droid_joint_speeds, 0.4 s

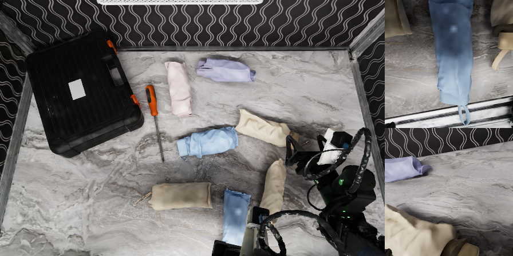R joints -7 89 21 47 -14 8, 387 -309 104, 93 14 -35, 6 -98 -21, 94. L joints -80 121 119 -82 -13 -67, 118 -108 171, 24 -3 -97, -20 -98 -2, 94. Camera 205 -3 754, 32 0 -95, 0 -100 0

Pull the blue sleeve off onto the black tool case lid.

[0.00, 0.00, 0.00, 0.00, 0.00, 0.00, 0.00, 0.19, 0.17, -0.10, 0.29, 0.00, 0.17, 0.00]
